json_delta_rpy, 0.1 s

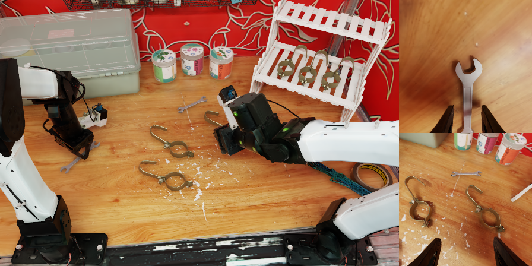R 267 -82 120, 73 32 -61, 46 -88 9, 64. L 267 327 18, -1 0 -100, -57 -82 0, 33. Camera -254 -4 708, 65 -1 -76, 0 -100 1

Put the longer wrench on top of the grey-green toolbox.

{"right": {"position": {"x": -3.8, "y": 5.0, "z": -3.0}, "rotation": {"roll": -0.3, "pitch": 0.5, "yaw": 2.1}}}
